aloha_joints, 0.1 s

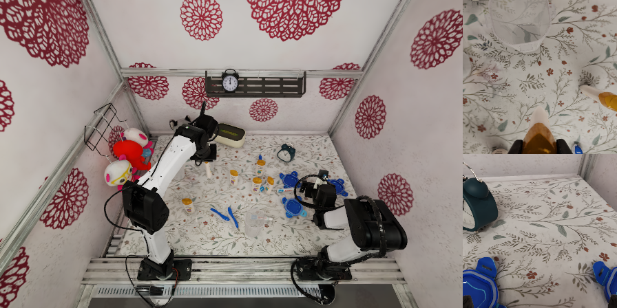R joints -4 91 13 55 10 1, 355 -349 93, 92 -21 -33, -20 -98 4, 93. L joints -24 104 105 -71 -7 -23, 384 156 233, 37 -2 -93, 0 -100 2, 23. Camera -130 53 879, 64 0 -77, 0 -100 0
[-0.426, 1.822, 1.834, -1.233, -0.117, -0.402, 0.25, -0.062, 1.582, 0.221, 0.966, 0.170, 0.019, 1.00]

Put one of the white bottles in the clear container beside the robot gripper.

[-0.185, 1.885, 2.044, -1.334, 0.139, 0.192, 0.20, -0.062, 1.582, 0.221, 0.966, 0.170, 0.019, 1.00]
